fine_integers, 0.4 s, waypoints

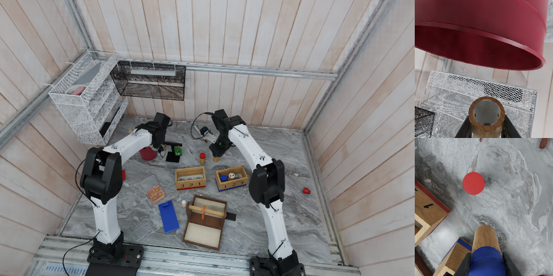R 432 -50 132, 14 21 -97, 83 -56 0, 30. L 467 334 173, 43 76 -49, -90 38 -20, 29. Camera -106 -41 880, 64 4 -77, 9 -100 2
43187,-5028,13209,-26569,-14036,-3368,2952,46703,33413,17299,-12744,16982,4993,2897

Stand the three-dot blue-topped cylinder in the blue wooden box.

39511,-10135,17959,-22097,-21423,-2932,1868,40781,31532,17536,-15227,17419,-72,1790
